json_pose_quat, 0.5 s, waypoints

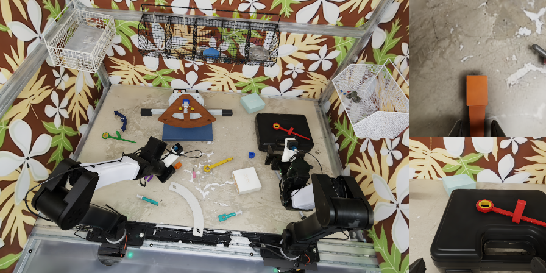R 354 -288 100, 98 6 -20, 6 -100 2, 95. L 258 152 19, 38 -35 -86, -69 -73 0, 28. Camera -158 2 876, 57 2 -82, 8 -100 3
{"right": {"position": [0.354, -0.288, 0.100], "rotation": [0.010, -0.773, -0.032, -0.633], "gripper": 0.095}, "left": {"position": [0.258, 0.152, 0.019], "rotation": [0.097, 0.896, -0.356, 0.248], "gripper": 0.028}}

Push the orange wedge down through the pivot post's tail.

{"right": {"position": [0.354, -0.288, 0.101]}, "left": {"position": [0.258, 0.153, 0.015], "rotation": [0.092, 0.900, -0.352, 0.241]}}
